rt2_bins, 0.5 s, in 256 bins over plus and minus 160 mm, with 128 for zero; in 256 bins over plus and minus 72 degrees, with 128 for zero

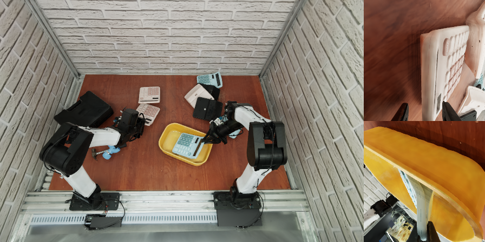R 247 -172 93, -19 72 -67, -36 -69 -63, 10. L 377 135 35, 66 -24 -71, 66 -25 71, 37. Camera -122 -48 911, 50 -2 -86, -1 -100 2

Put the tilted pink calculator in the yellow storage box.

0 142 127 131 111 137 132 133 129 128 129 128 128 128 255
